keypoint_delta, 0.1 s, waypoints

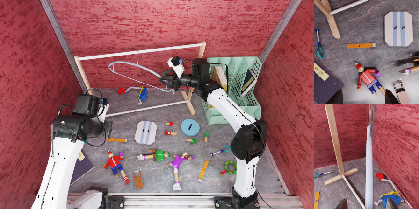R 39 532 609, -90 19 39, 39 -4 92, 43. L -208 597 353, 6 88 48, 99 1 -14, 50. Camera 890, 1 77 63, 100 -2 0

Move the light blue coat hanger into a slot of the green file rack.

R489503504503502507502504498 L500501499496498503504498501
